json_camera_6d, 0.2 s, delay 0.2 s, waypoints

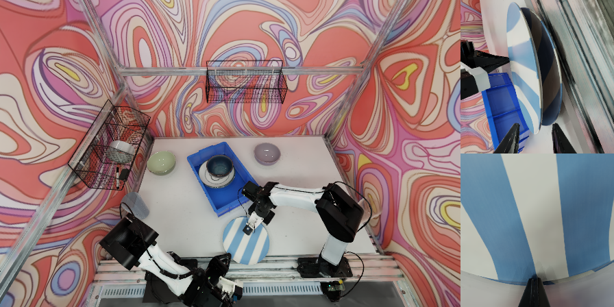R 128 307 867, -6 68 73, -77 -50 40, 0. L -12 413 742, 54 -20 82, -32 85 42, 32. Camera 890, -1 -64 -77
{"right": {"position": [0.128, 0.307, 0.867], "rotation": [-0.637, 0.534, -0.555, -0.768, -0.498, 0.402], "gripper": 0.000}, "left": {"position": [-0.012, 0.413, 0.742], "rotation": [0.780, 0.488, -0.392, -0.322, 0.850, 0.417], "gripper": 0.032}}

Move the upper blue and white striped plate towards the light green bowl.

{"right": {"position": [0.124, 0.320, 0.870], "rotation": [-0.639, 0.509, -0.576, -0.765, -0.493, 0.414], "gripper": 0.000}, "left": {"position": [0.005, 0.413, 0.750], "rotation": [0.772, 0.491, -0.404, -0.325, 0.851, 0.413], "gripper": 0.032}}
